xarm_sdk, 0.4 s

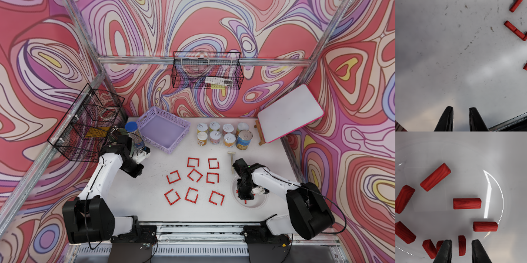R 172 -220 23, -9 0 -100, -100 1 9, 19. L 251 312 132, 13 -8 -99, -52 -85 0, 19. Camera -101 17 896, 63 0 -78, 0 -100 1
right.set_servo_cartesian([171.8, -220.4, 23.2, 174.9, -0.1, -90.8])
right.set_gripper_position(174)
left.set_servo_cartesian([251.5, 311.6, 131.8, -179.9, -8.5, -31.3])
left.set_gripper_position(169)

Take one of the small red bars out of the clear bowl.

right.set_servo_cartesian([173.9, -219.5, 26.7, 175.3, -0.1, -90.8])
right.set_gripper_position(182)
left.set_servo_cartesian([251.3, 311.6, 131.7, -180.0, -8.4, -31.4])
left.set_gripper_position(174)
